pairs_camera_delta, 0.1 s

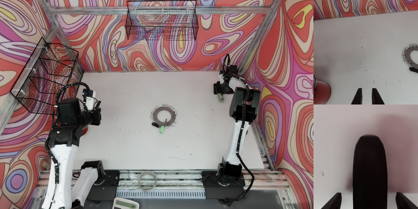R 417 -86 1152, 3 17 98, 100 -3 -2, 70. L -270 24 798, 16 -31 94, 98 13 -13, 12. Camera 937, -2 -56 -83

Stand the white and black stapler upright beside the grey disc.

R: position x=+1 y=+9 z=+9 rotation rx=-1.2 ry=-0.3 rz=+0.3 grip=+1 | L: position x=+0 y=-7 z=-5 rotation rx=+1.8 ry=+0.3 rz=+0.3 grip=-1
